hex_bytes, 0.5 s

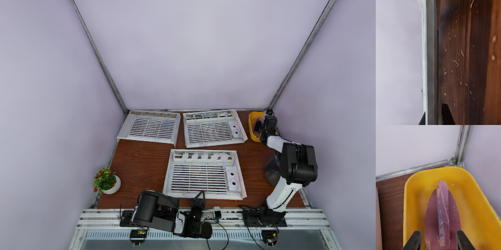R 466 763 623, 29 49 82, 94 -1 -33, 40. L 59 843 219, 36 18 92, 1 98 -20, 11. Camera 891, -2 78 63, 100 2 0

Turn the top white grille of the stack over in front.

8008008008008008009248057FF7FD8048047F5FFF
